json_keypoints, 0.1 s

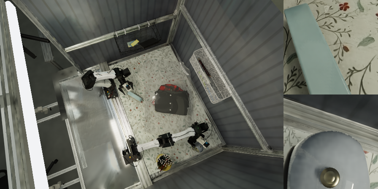R 514 -460 82, 3 -70 -71, -95 -24 19, 88. L 143 193 70, 15 -74 -65, -97 -22 2, 89. Camera 103 -252 1375, 11 27 -96, 93 -37 0
{"right": {"points": [510.0, -375.9, 167.3, 565.4, -447.7, 72.1, 462.8, -473.1, 92.4]}, "left": {"points": [124.5, 282.0, 148.4, 90.1, 180.7, 71.5, 195.8, 205.0, 68.8]}}

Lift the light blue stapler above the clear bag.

{"right": {"points": [501.9, -350.5, 193.3, 569.0, -423.5, 106.9, 464.5, -448.7, 114.2]}, "left": {"points": [133.7, 267.9, 141.9, 106.3, 164.5, 64.9, 211.4, 193.7, 65.5]}}
